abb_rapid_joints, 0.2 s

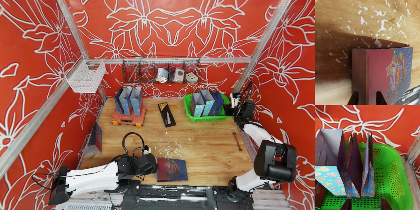R joints -9 90 60 4 -15 -8, 474 -339 212, 90 10 -42, 12 -99 2, 37. L joints -68 40 22 -37 -9 -74, 99 122 72, 35 -47 -81, 7 -85 52, 20. Camera -151 72 881, 67 6 -74, 7 -100 -2
T_ROB_R: MoveAbsJ [-8.7,89.9,60.0,4.1,-14.6,-8.2], vmax, fine, tool0;
T_ROB_R: g_MoveTo 36.5;
T_ROB_L: MoveAbsJ [-68.3,39.9,22.0,-37.2,-8.8,-74.3], vmax, fine, tool0;
T_ROB_L: g_MoveTo 19.6;

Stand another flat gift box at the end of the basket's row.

T_ROB_R: g_MoveTo 37.3;
T_ROB_L: g_MoveTo 13.0;
